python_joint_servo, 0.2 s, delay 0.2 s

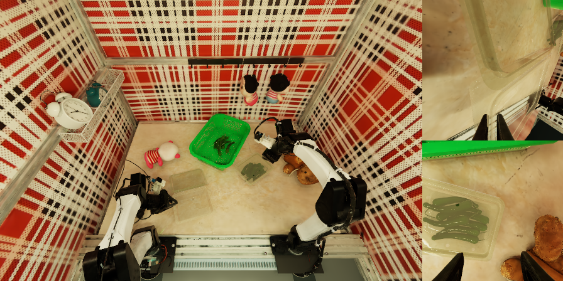R joints 8 93 79 -52 -5 -44, 381 -234 160, 38 16 -91, 75 -63 21, 64. L joints 12 58 31 -60 43 -7, 156 221 92, 18 -66 -73, 22 -69 69, 11. Camera -112 50 871, 63 0 -78, 0 -100 -1
right.servo_j([0.136, 1.624, 1.372, -0.905, -0.093, -0.759])
right.gripper.move(0.064)
left.servo_j([0.218, 1.006, 0.542, -1.052, 0.745, -0.118])
left.gripper.move(0.011)

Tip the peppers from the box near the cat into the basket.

left.servo_j([0.262, 1.081, 0.440, -0.914, 0.815, -0.026])
left.gripper.move(0.009)
